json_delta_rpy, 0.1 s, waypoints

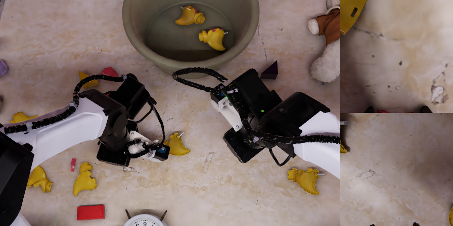R 242 -117 112, 19 14 -97, 62 -79 1, 35. L 243 149 14, -2 1 -100, -97 22 2, 43. Camera -7 -1 850, 39 4 -92, 2 -100 -4

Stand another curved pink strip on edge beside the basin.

{"right": {"position": {"x": 0.2, "y": -1.0, "z": -0.1}, "rotation": {"roll": 0.2, "pitch": 0.2, "yaw": -0.5}, "grip": 0.39}, "left": {"position": {"x": 0.6, "y": -0.1, "z": -1.8}, "rotation": {"roll": -0.2, "pitch": -0.4, "yaw": -1.0}}}
